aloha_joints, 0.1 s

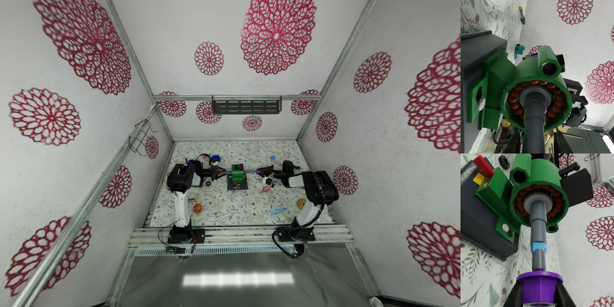R joints 1 104 37 38 -67 -90, 354 -141 106, 33 93 -19, 46 1 89, 25. L joints -6 124 46 74 81 -102, 353 96 107, 3 -100 0, 26 1 96, 28. Camera -137 65 878, 65 -1 -76, -2 -100 0
[-0.111, 2.165, 0.808, 1.294, 1.421, -1.786, 0.30, 0.018, 1.822, 0.647, 0.665, -1.163, -1.570, 0.27]

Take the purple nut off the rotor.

[-0.109, 2.173, 0.806, 1.308, 1.426, -1.278, 0.30, 0.018, 1.822, 0.647, 0.665, -1.163, -1.570, 0.00]
